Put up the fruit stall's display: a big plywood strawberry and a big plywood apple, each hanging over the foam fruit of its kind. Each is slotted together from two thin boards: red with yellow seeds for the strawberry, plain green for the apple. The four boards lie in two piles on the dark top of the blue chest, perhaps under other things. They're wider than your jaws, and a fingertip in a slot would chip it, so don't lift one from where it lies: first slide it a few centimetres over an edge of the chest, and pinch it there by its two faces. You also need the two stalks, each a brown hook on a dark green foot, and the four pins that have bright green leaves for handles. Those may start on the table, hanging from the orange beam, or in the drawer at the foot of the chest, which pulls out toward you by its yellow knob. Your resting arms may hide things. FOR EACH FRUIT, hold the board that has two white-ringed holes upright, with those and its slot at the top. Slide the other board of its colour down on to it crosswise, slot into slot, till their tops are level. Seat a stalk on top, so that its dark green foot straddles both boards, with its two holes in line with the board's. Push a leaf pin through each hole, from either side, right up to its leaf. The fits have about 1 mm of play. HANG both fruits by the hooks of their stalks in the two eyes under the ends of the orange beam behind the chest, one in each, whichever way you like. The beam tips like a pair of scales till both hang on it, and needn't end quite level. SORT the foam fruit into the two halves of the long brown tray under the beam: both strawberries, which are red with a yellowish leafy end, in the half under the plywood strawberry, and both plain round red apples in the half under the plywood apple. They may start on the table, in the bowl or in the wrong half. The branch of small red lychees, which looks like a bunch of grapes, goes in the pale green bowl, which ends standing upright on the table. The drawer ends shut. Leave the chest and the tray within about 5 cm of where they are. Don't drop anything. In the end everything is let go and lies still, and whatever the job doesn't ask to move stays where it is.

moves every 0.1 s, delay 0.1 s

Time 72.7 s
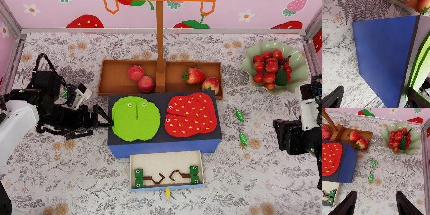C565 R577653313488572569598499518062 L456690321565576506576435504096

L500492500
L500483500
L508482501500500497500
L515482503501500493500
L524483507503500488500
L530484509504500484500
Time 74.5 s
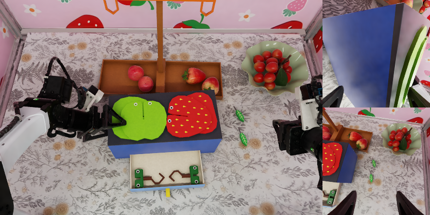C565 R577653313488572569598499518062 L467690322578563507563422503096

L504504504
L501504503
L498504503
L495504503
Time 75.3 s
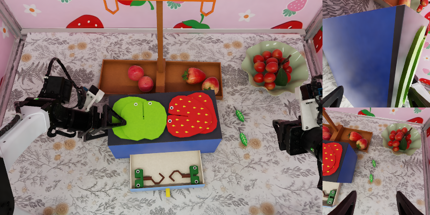C565 R577653313488572569598499518062 L467691322580560506560420502096

L491503502
L494503502
L494503502500499503500
L494503502499499503500
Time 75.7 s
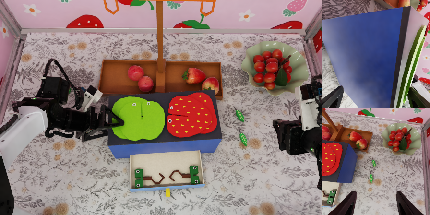C565 R577653313488572569598499518062 L466691322580560506560420502096

L494503502499499503500
L494503502499499503500
L495502502
L496502502
L497502502
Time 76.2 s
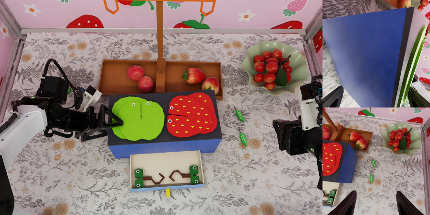C565 R577653313488572569598499518062 L465691322580560505560420502096

L498502503
L498502503
L492502502
L486502501
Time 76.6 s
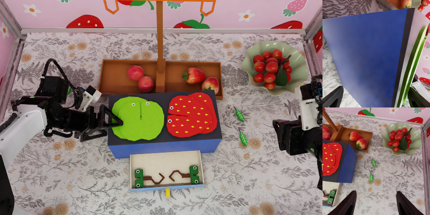C565 R577653313488572569598499518062 L465691322579561505561421502096

L481502501
L480502499
L487502499
L494502498
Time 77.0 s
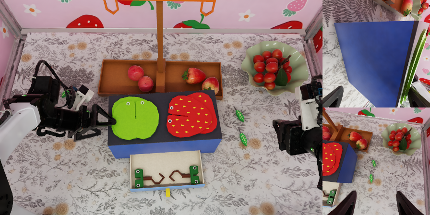C565 R577653313488572569598499518062 L458691322579561507561421504096

L498490498
L500478498
L500479498
L503481499
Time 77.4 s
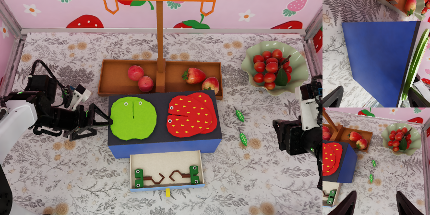C565 R577653313488572569598499518062 L456690322575566505566425505096

L517482500503501495500
L528482502504501494500
L536482504504500494500
L542482504505500493500
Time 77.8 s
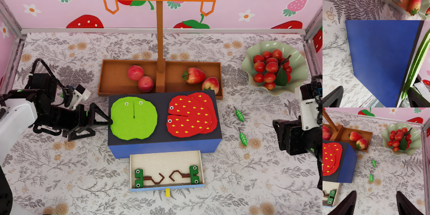C565 R577653313488572569598499518062 L459690322574567504567426506096

L533491503504500493500
L522499503504499492500
L514503502504499493500
L512505501503500494500
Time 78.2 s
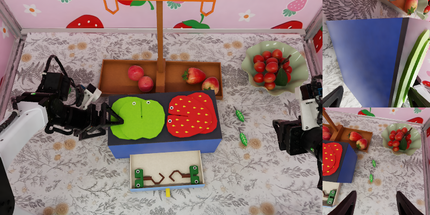C565 R577653313488572569598499518062 L465690323577564506564423505096

L509504500502500496500
L508503499
L507503499
L507503498
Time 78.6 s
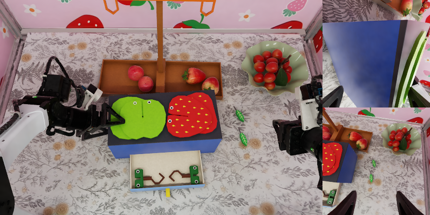C565 R577653313488572569598499518062 L466690323578562507562422504096

L501503498
L495503498
L490503497
L489503496
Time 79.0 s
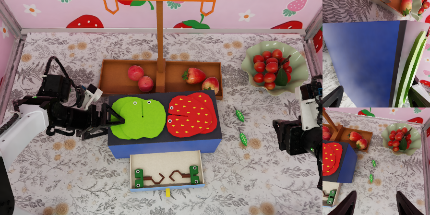C565 R577653313488572569598499518062 L465690323578562507562421503096

L489503495
L494502496
L494502496
L493502496
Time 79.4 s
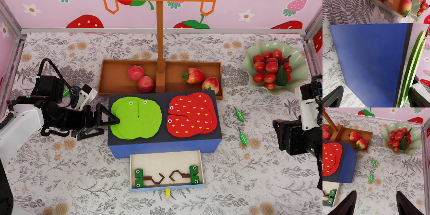C565 R577653313488572569598499518062 L462691323579561508561421502096

L492502496
L491502496
L494502497
L497502498
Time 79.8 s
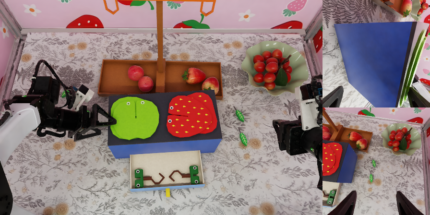C565 R577653313488572569598499518062 L459691322579561507561421503096

L499502498
L500502498
L500502498
L500502498
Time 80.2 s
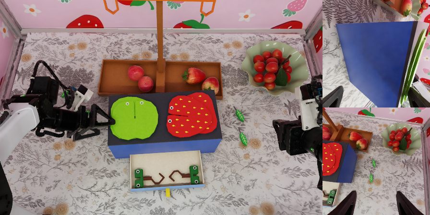C565 R577653313488572569598499518062 L459691322579561507561421502096

L500502498
L500502498
L500502498
L500490498
L500477498
L501478498
L503480499
L511482500503501491500
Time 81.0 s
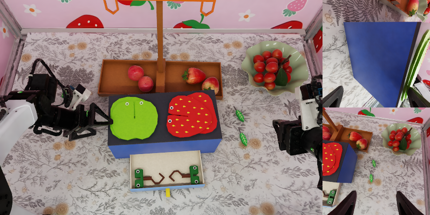C565 R577653313488572569598499518062 L457690322575566505566425506096

L516483503504501486500
L521484504505501482500
L524484505505501478500
L527485505505501475500
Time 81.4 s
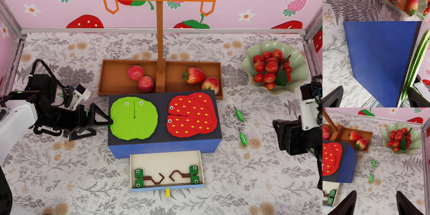C565 R577653313488572569598499518062 L458690322577563506563422505096

L527484507504501474500
L524492506504501478500
L520500505504502482500
L516499503504502486500
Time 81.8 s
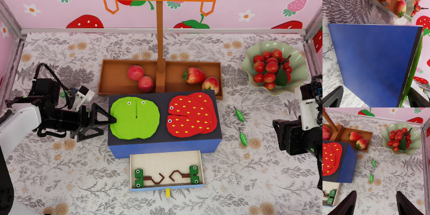C565 R577653313488572569598499518062 L462691323586551507550414505096

L513502502503502490500
L510507501502501494500
L509506500501501495500
L507506500501501497500
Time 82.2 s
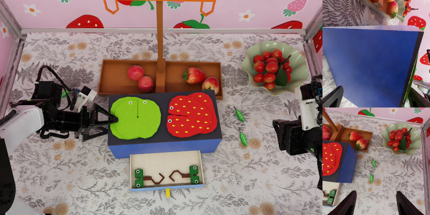C565 R577653313488572569598499518062 L463692324590544508544410503096

L506505499
L506505499
L506504499
L506504499
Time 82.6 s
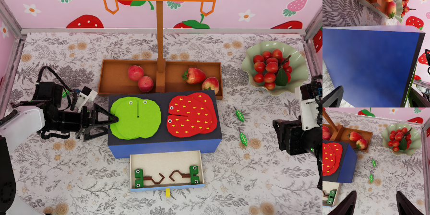C565 R577653313488572569598499518062 L464692324590543508543410502096

L503505498
L500505498
L497505498
L495504497
L495504497
L493504497
L493504497
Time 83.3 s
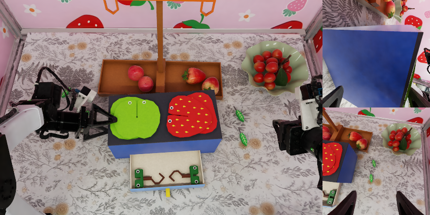C565 R577653313488572569598499518062 L462692324591541508542409501096

L494504497
L493504497
L492504498
L494504498
